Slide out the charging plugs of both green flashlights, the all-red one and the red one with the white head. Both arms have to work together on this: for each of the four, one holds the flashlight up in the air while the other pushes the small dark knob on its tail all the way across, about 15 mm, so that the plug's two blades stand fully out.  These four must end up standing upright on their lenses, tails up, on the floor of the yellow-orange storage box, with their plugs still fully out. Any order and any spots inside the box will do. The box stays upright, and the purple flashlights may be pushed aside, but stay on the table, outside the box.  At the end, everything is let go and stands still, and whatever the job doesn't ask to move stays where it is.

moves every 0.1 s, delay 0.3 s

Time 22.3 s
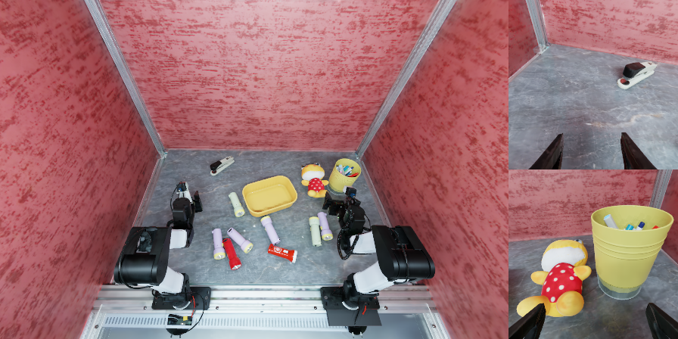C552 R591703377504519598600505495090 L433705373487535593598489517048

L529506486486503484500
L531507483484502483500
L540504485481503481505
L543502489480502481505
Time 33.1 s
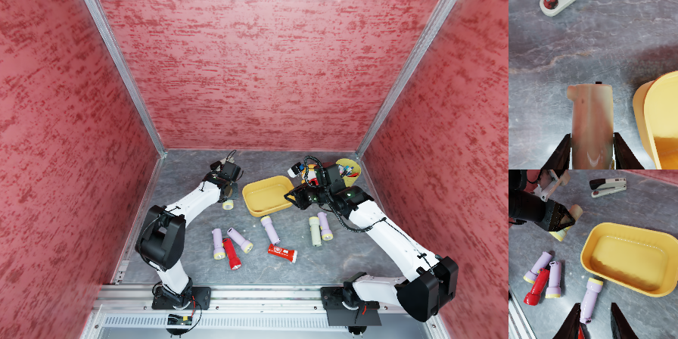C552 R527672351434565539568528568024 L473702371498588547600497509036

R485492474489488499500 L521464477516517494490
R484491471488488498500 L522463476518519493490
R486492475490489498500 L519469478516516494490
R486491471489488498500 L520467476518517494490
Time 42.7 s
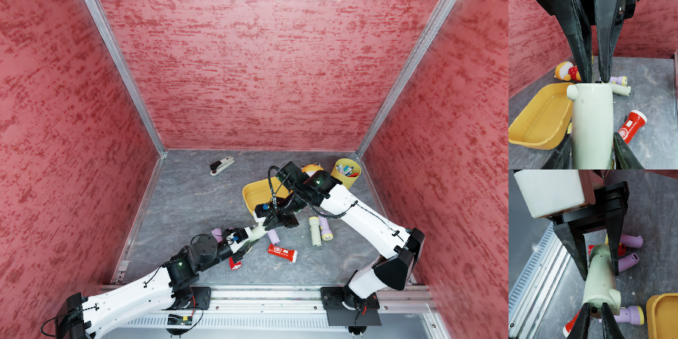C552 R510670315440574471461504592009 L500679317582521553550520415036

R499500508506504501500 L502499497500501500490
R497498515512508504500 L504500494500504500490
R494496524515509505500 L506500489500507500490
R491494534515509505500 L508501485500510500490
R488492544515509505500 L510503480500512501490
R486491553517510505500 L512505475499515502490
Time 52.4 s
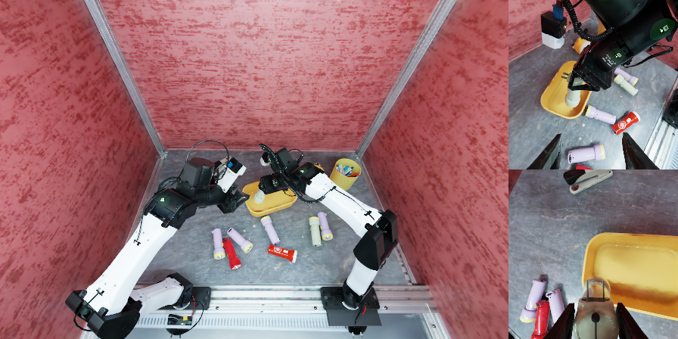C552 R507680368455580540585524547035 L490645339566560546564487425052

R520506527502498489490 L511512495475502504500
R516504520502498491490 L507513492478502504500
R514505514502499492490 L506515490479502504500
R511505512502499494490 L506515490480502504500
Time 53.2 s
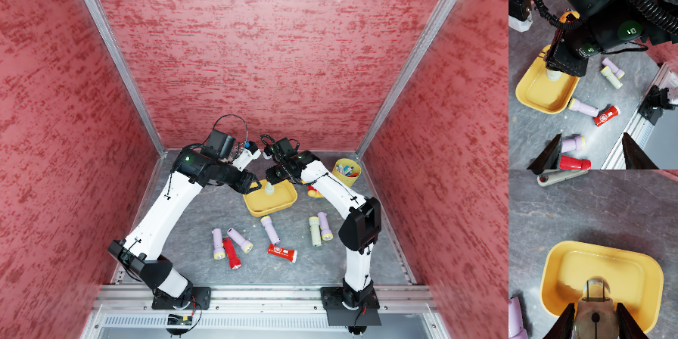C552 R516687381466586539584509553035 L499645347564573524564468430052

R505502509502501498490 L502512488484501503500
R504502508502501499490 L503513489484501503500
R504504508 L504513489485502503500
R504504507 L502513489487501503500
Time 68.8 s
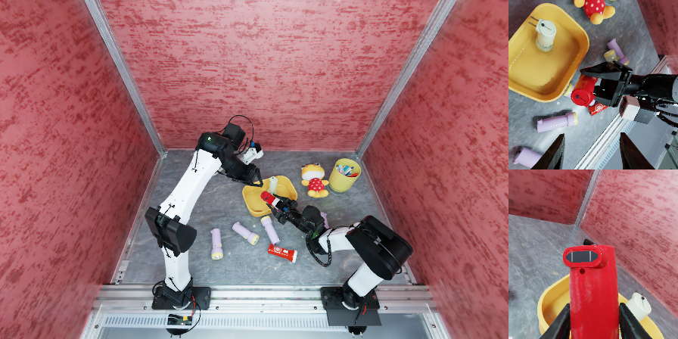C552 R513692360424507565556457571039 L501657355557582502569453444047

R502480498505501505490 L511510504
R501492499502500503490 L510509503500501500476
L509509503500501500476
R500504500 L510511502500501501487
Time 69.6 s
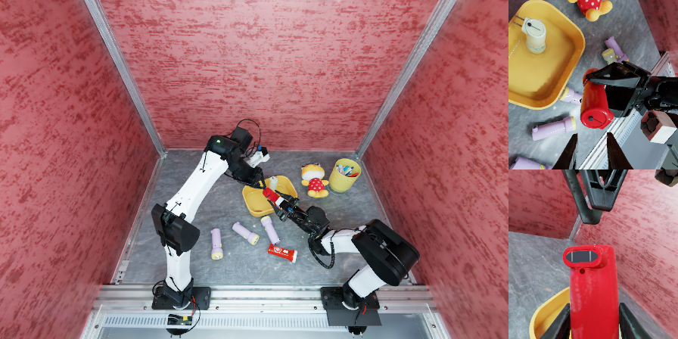C552 R514683359424495565559455567039 L506662355557582499567453442023

R500505501 L505505503
R500504501 L505505503
R500503501 L504504503
R500502501 L502503502
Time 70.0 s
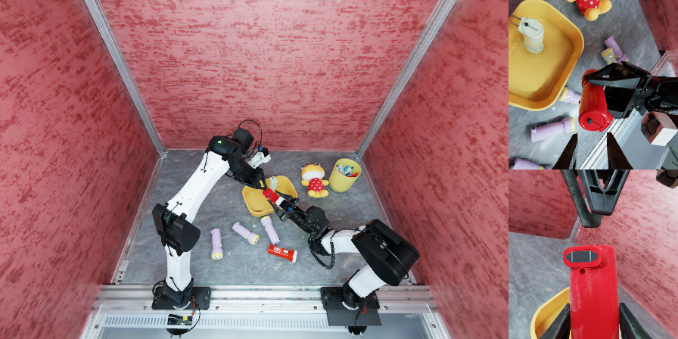C552 R514683359424495565560456567039 L507662355557582499566453442023

R500502501
R499502500
hold
hold
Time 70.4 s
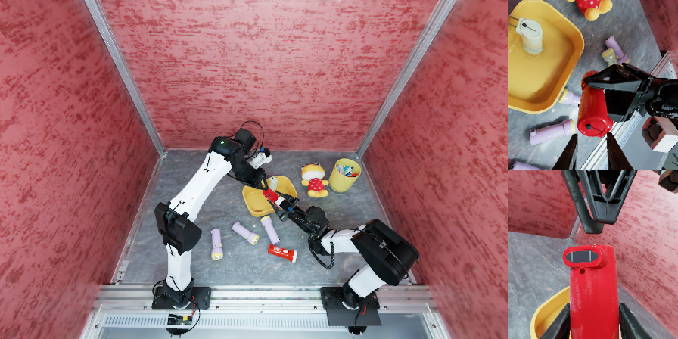C552 R514683359424496565560456567039 L508664355557582498566453442023

hold
hold
hold
hold
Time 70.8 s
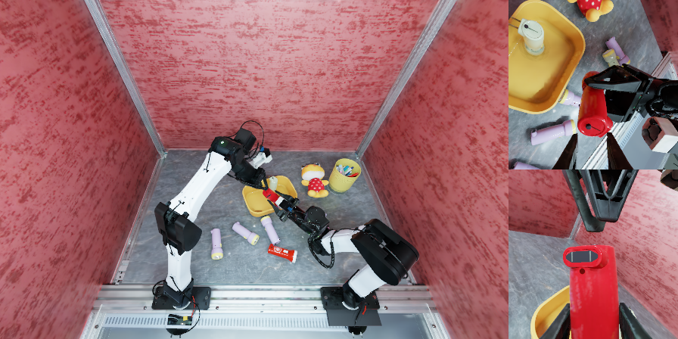C552 R514684359424496565559456567039 L508664356557582499567454442023

hold
L497499500504503499500
L495500500507505499500
L493498501511508499500
L492490502516509498500
L497488502517509497500
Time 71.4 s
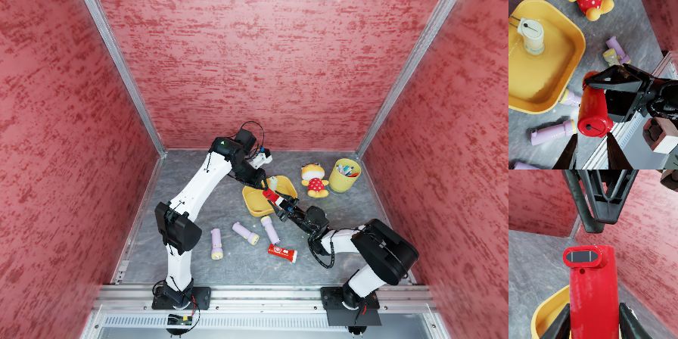C552 R514684359424497565559456567039 L508665355556583498567454442023

L501491502516508497500
L502492504513506497500
L502492504523523498500
L501489503535541499500
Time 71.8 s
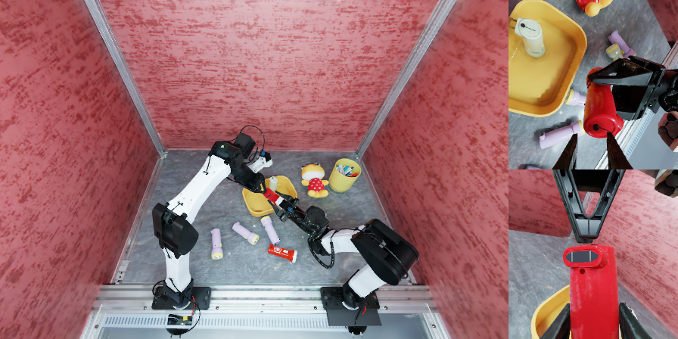C552 R514684359424497565559456567039 L507668355555583500562459433023

L502490501531537499500
L503493499522525499500
L504495499513513499500
L504495499509507499500
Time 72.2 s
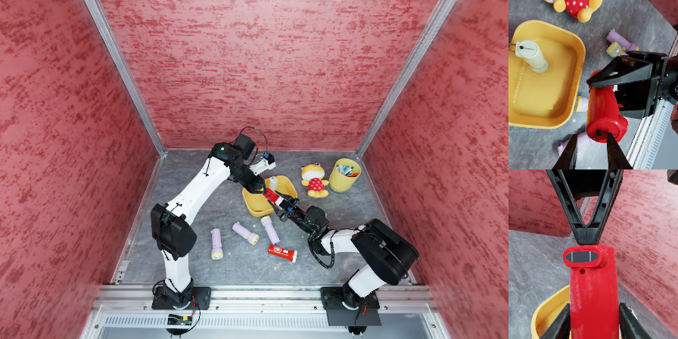C552 R514684359424497565559456567039 L507669356556582504546472415023

R500497500 L506495498506505498500
R500496500 L507496497505503498500
R500495500 L506496497504503498500
R500494500 L505495496503503498500
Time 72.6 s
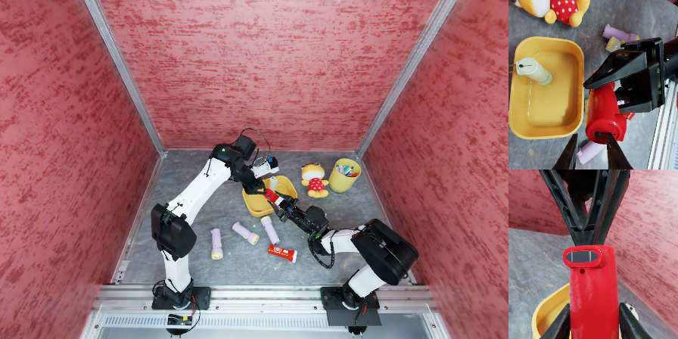C552 R514685360424498565559456568039 L507671357556582505533483407023

R500494500 L505494495502503498500
R500494499 L505494495502503498500
R499494499 L504494495501503498500
R500494499 L504494495501503498500
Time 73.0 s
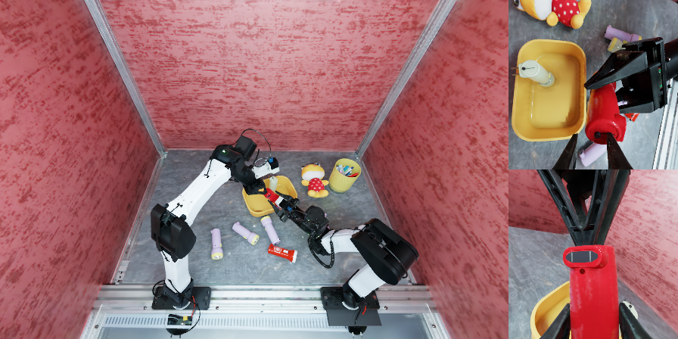C552 R515686360425499566560457568039 L508671358556582507533485407023

R500494499 L504495495501503498500
R500495499 L504495495
R499496499 L503497496
R499497499 L502499498
hold
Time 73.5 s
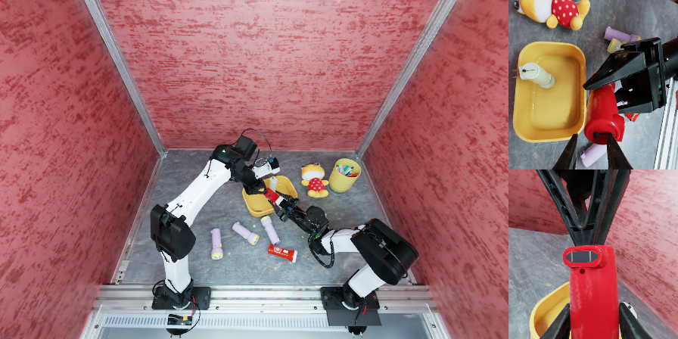C552 R515685360425498566560456567039 L508670357557582507532486406023

hold
hold
L501501499499500500486
L500501499499500500486
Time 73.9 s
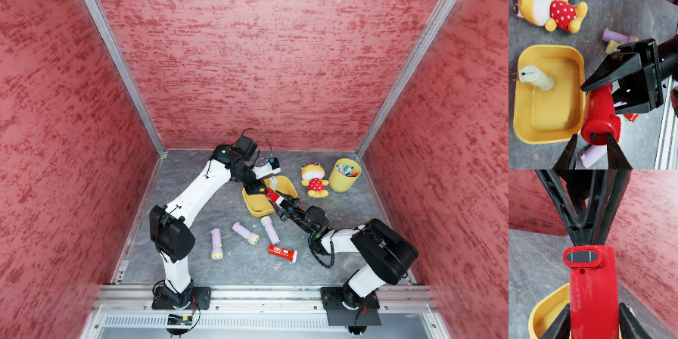C552 R515685360425497566560456567039 L509669357558581507530487406023

L499501501500499501493
L498502502
L499502502
L499502502
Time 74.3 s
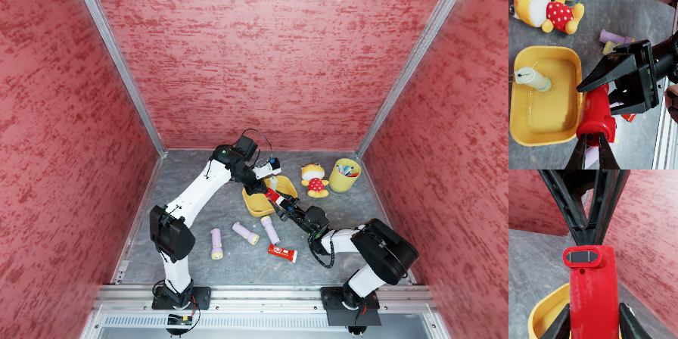C552 R515685360425497566560456567039 L509669356559581506529486406009

R501502502499501499490 L500499495494503499500
R503505504498503499490 L501497488488507496500
R506508507497505498490 L504495478486508495500
R508514510495507497490 L506495468485509494500
R510518512493508496490 L508493458484509494500
R513521514492510495490 L510490450483509494500
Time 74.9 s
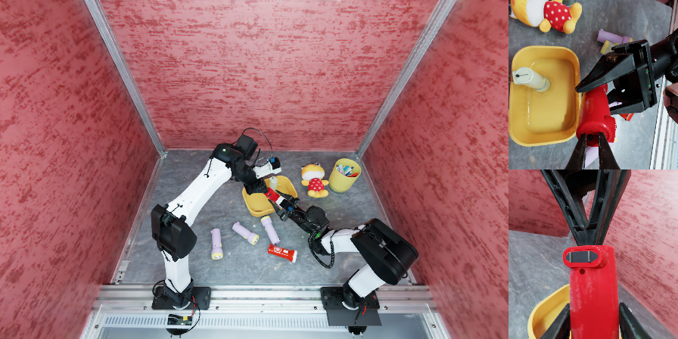C552 R515684360425496566560456567039 L509669356559581503528483405009

R514523516491511495490 L510488448483509494500
R516524517491512495490 L509487448483509494500
R515523516491512495490 L507486454484508494500
R515522516491511495464 L504488460486506495500
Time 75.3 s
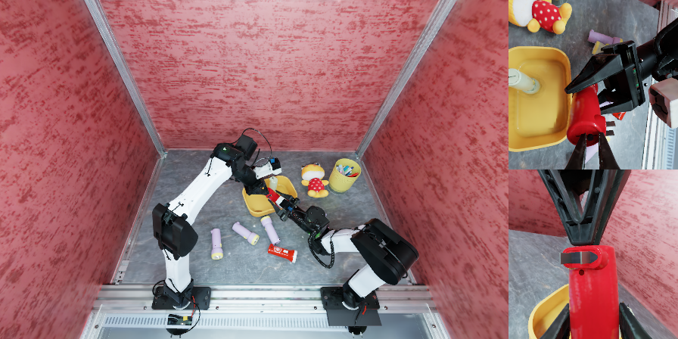C552 R515684360425497566560456567039 L510668353561579497524478406009

R515522516492511495466 L502488464487505496500
R515522516491511495466 L502488464486505496500
R515522516491511496466 L501487464486505496500
R515522516491512496490 L500485464486505496500
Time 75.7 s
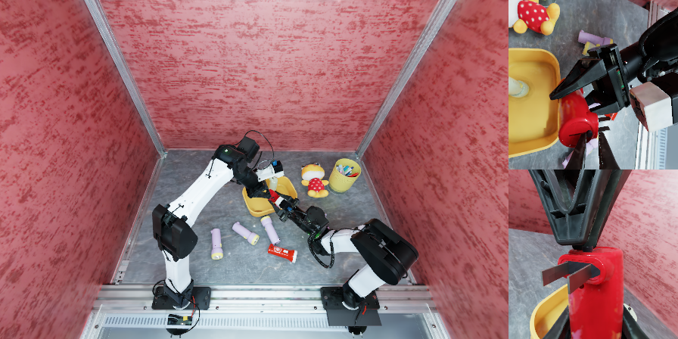C552 R514685360425497566560456567036 L512668350562578493521475406009

R513519514493510496490 L497485469488504497500
R511516512494508497490 L495485475491503497500
R508511509495506498490 L493486484494501498500
R506508507497504498490 L490487493498500499500
R503504504498502499490 L489490505502497501513
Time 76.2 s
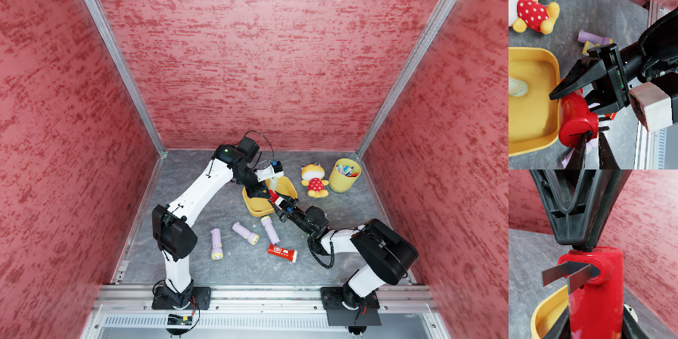C552 R514685360424497565559456567036 L511668349562578493521474406009

R502502502499501499490 L487492515506495502513
R500501501499500499490 L488494522509494503507
R502501502 L489495521494476503533
R503501503 L490495519479458504533
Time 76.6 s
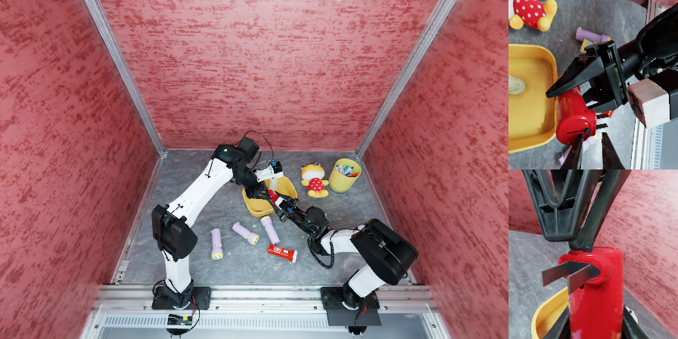C552 R514684359424496565559456567036 L511667348561579491521473406018

R503500503 L491495517466443503517
R503502503 L491495514458436503500
R504507505498503498490 L492495512455432502500
R504510505497503498490 L491495511452430502500
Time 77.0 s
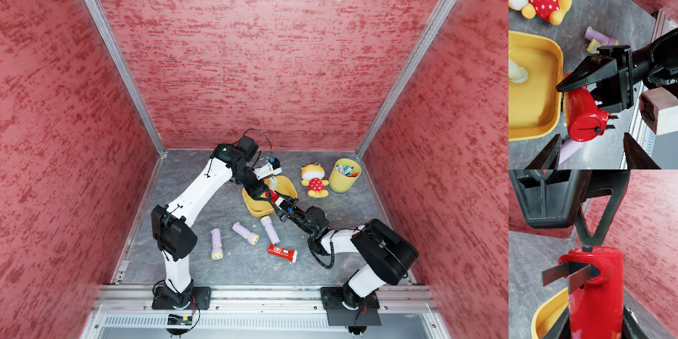C552 R514683359423495564559455567036 L510667350560580495540464416054

R504510505497503498490 L492496509469441501500
R502510504497502498490 L493497507486453502500
R502510503497502498490 L494495505501463502500
R501506502 L496491506509468503500
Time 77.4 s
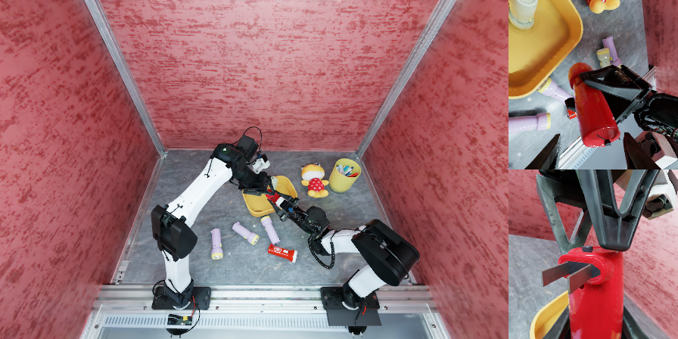C552 R513682359423493564559455567036 L511666350560580495577441474054

R501505502 L496492510512470503500
R501505502 L497492515515470502500
R501504502 L496492516515470502500
R500504501 L495491515516471502500
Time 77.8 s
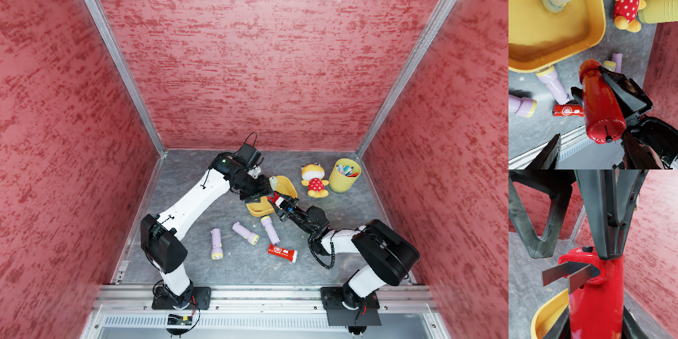C552 R514683359424495564559455567036 L512668347556582509582444505054

L495490519516472502500
L493492523515474501500
L492493525514476501500
L492494523514476501500
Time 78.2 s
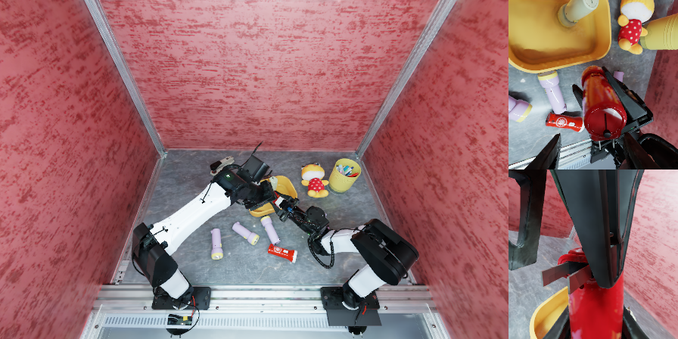C552 R514684360424496565560455567036 L514669345548583527583446517054

L493493521515476501500
L493493518513479501500
L493492515510485500500
L493492511507490500500
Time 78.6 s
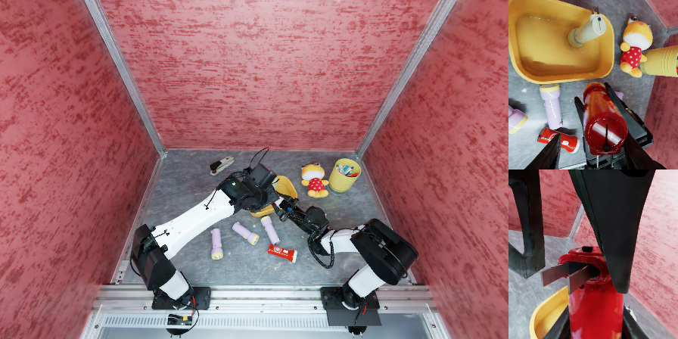C552 R514684360424496565560456567036 L515671348539581544580447527054

L493493510505493499500
L493494510504494500500
L492494509504495500500
L493494508504496500500
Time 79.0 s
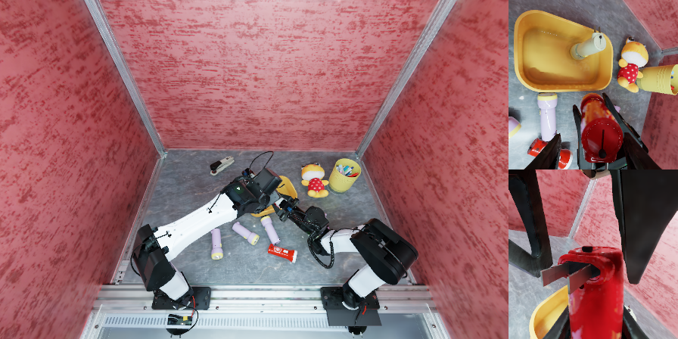C552 R514684360425497566560456567036 L516671350534578552577445532054

L495495506503497500500
L496496504
L497496502
L498497501
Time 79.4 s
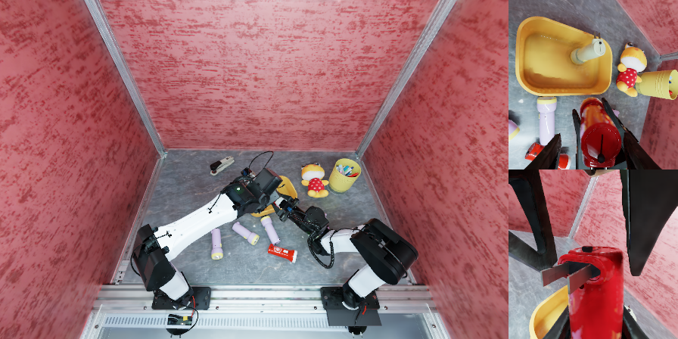C552 R514684360425497566560456567035 L515670351532577555577445533054

L498497500
L499498500
hold
hold
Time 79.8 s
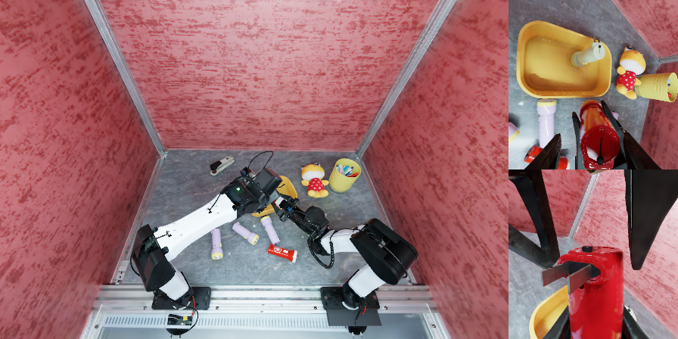C552 R514684360425497566560456567035 L514670352531576557576444533054

hold
L503503502499503502500
L506506503498506505500
L510508504498509507500
L513511504497511508500
L511513502496509507500
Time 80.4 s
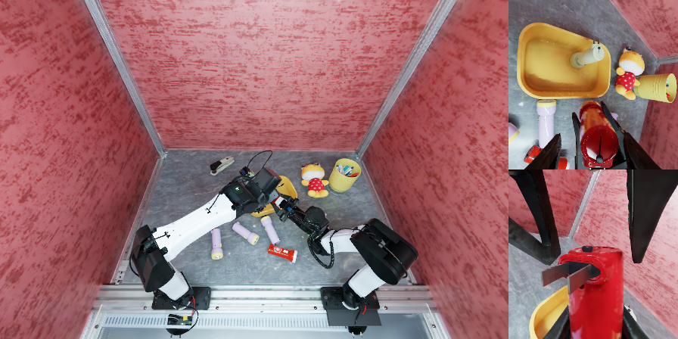C552 R514684360425497566560456567035 L514669352531576557576444533054

L506512499496507506500
L504508498497505504500
L504506498498504503500
L504505499498503502491
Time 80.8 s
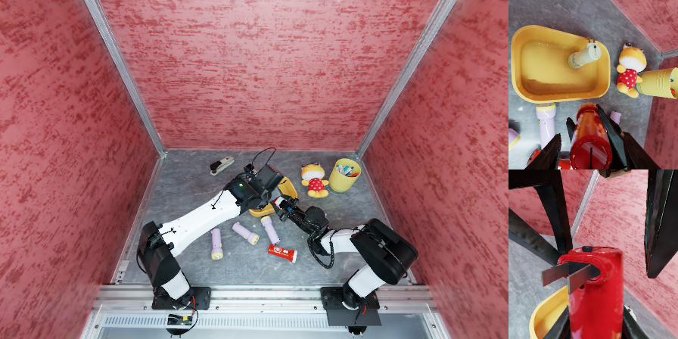C552 R514684360425497566560456567035 L516670354531578555580448528054

L504506499498503502491
L504505499498502502495
L502505499
L501503499
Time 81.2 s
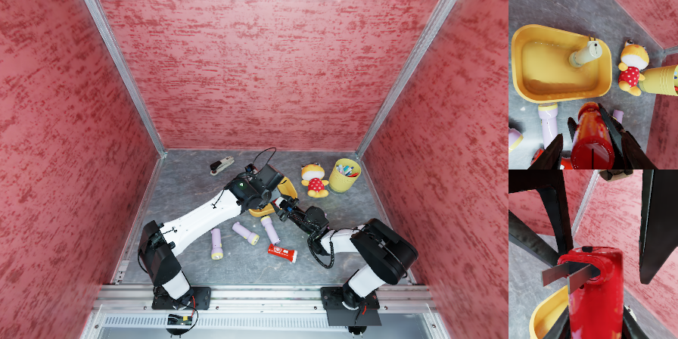C552 R514684360425497566560456567035 L516671354531578554582449527048

L501502498
L501502498499501500460
L500502498499501500460
L501502498499501500466
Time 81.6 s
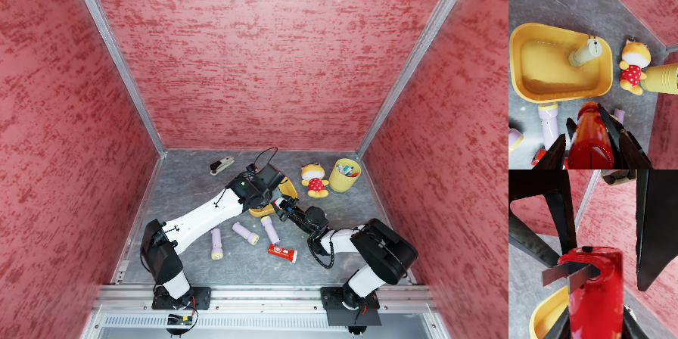C552 R514684360425497566560456567035 L517671354531579553583450526046

L501502498499500500466
L501502499500500500466
L500502499
hold
R500500499500500500518
R501500499500500500518
R505500495500500500516
R509500492
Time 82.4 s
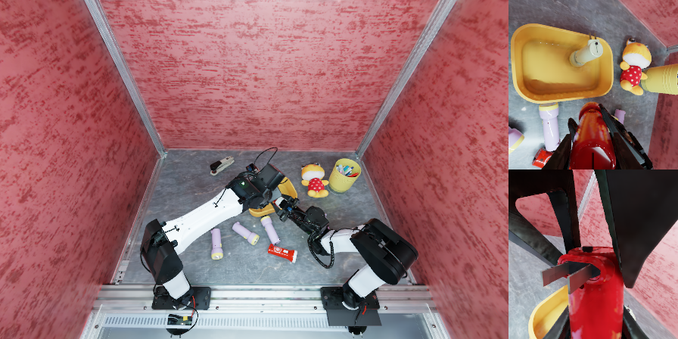C552 R514684360425496566560456566036 L517671354530579553583451527035

R517502482499499499500 L501501502500501502490
R523504475498499499500 L502498504500502502490
R520513472492498496500 L504496510501504505490
R512520474486498493500 L504492514502505507490
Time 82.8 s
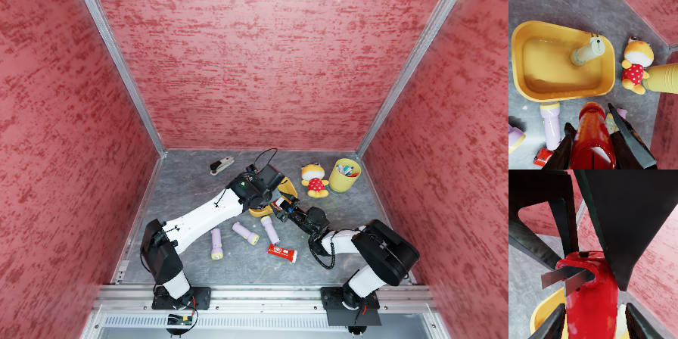C552 R515683359424496565560455566052 L516673353530580551583452527035

R504530474479497489500 L505490518503507509490
R501543472473496485500 L503491519503507510490
R502554466469495481500 L500493519503508512490
R505560463467496479500 L498495518502508512490
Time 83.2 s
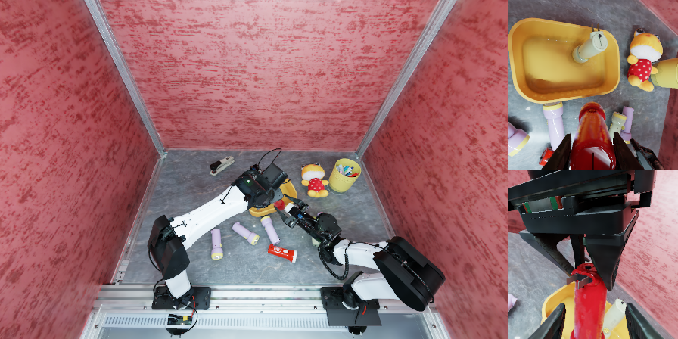C552 R520679351423495564559456567052 L518675355528583548587458523035

R509559462467497478500 L497496518502508513490
R512557461468497477500 L496497519502508513490
R512554467469499476500 L495498518502508513490
R512553471470499476500 L494499518502508513490
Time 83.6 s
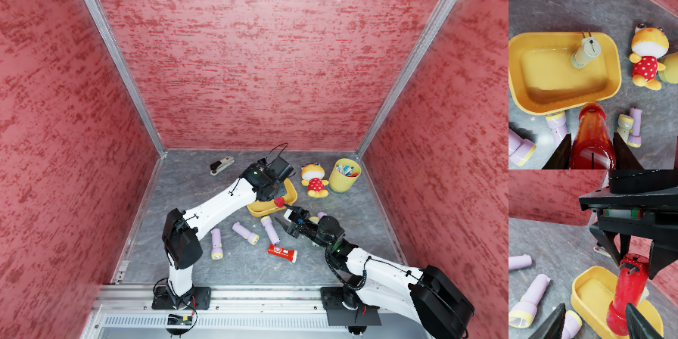C552 R520685339420516558550464579052 L521676360523586546593467515035

R511551475471500475500 L492500517502508514490
R511547476472500475500 L491500517501509514490
R512543475473500475500 L490502517501509514490
R514539474475500475500 L489503516501509514490
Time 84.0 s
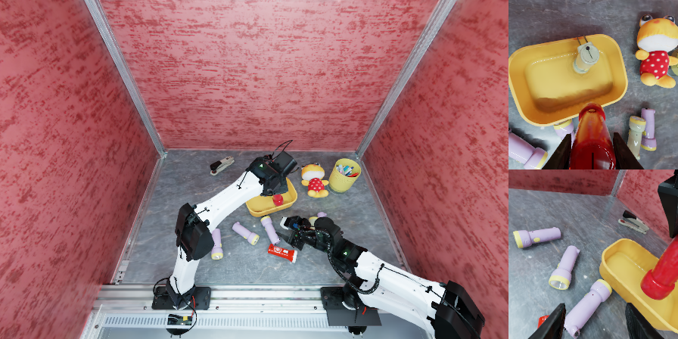C552 R522694329422542547540476588052 L522678364518589543597478506035

R518536472476500475500 L488505515500509514490
R520533469476500474500 L489505514500509513490
R523529469478500475500 L489508513500507511490
R524525470480500476500 L489510510501505509490
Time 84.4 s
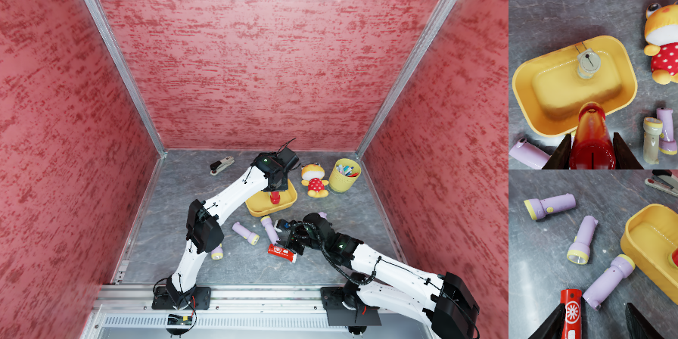C552 R523702323432565534535488593052 L521681368512591540599489496035

R524522474483500479500 L489508508502503507490
R520522479486500482500 L491506507502501505490
R517522482488501485500 L493504508503500503490
R514521485490501487500 L495500509504499501490
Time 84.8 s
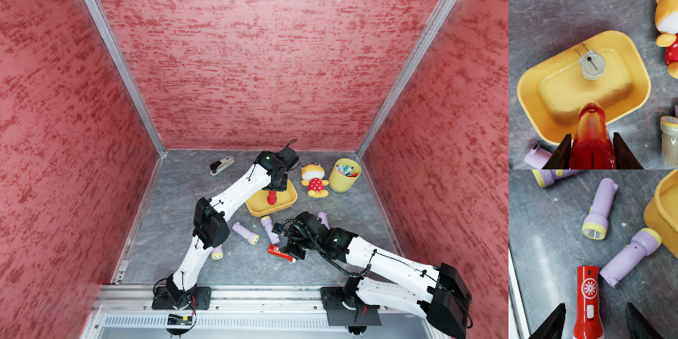C552 R526707316445581521532498595052 L520685370507593536599498487035

R512518487492501489500 L495499510504499501490
R509515491494501491500 L496494510505498500490
R507515493496501493500 L496491510505498500490
R506514495496501494500 L496491509505498500490
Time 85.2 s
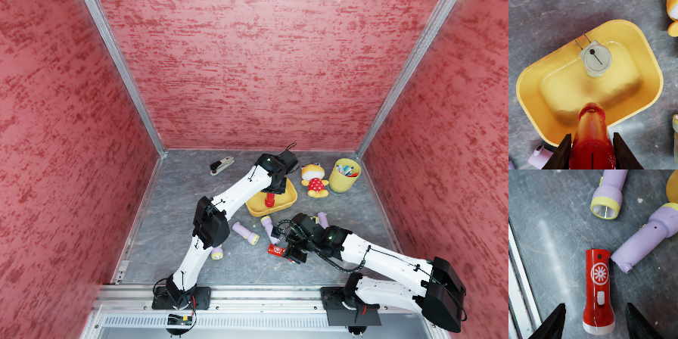C552 R529711312454588513532503595052 L519689370504594534599501485035

R507512495497500494500 L495491508505498500490
R507511495497500495500 L495492508505498500490
R508510495497500495500 L495491508505498500490
R508510495497500495500 L496489507504498500490
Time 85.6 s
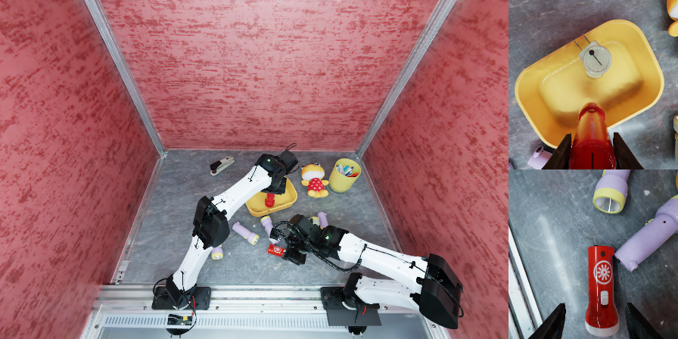C552 R529713311456589511532504595052 L519689370504594534599501484035

R508510495497500495500 L497489506504498499490
R508509495497500495500 L499489503503499499490
R507508495498500495500 L500490502
R506506496498500496500 L501491501
